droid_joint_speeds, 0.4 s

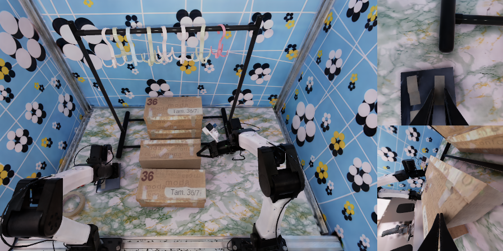R joints 10 107 69 -37 -66 -11, 335 -93 137, -5 92 -40, 46 -33 -82, 0. L joints 0 85 34 -11 -2 -5, 312 311 25, 46 4 -89, 9 -100 0, 17. Camera -118 -51 879, 64 1 -77, 0 -100 -1

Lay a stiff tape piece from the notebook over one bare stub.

[0.00, 0.00, -0.01, 0.02, 0.00, 0.00, 1.00, -0.21, -0.09, 0.76, -0.98, -0.02, -0.29, 0.86]
